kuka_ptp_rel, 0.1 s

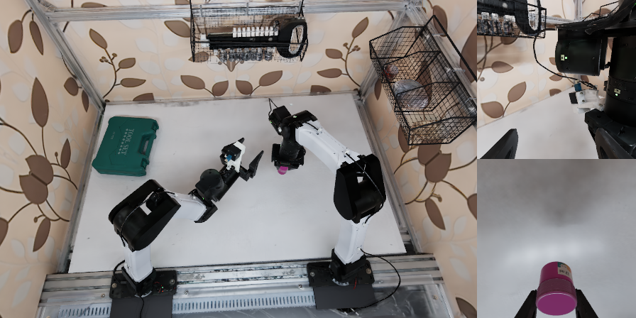R joints 22 110 91 -70 -1 33, 337 -160 101, 0 3 -100, -18 -98 -3, 34. L joints -47 109 42 73 -5 4, 352 -45 209, 74 -66 14, -66 -75 -4, 71. Camera -126 13 964, 50 -2 -86, -5 -100 -1

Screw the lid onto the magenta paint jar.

R: PTP_REL {A1 0.19, A2 0.74, A3 -0.57, A4 1.00, A5 0.10, A6 0.09}
R: GRIP(27.4)
L: PTP_REL {A1 1.39, A2 -1.68, A3 -0.65, A4 -1.84, A5 0.38, A6 -0.18}
L: GRIP(71.7)
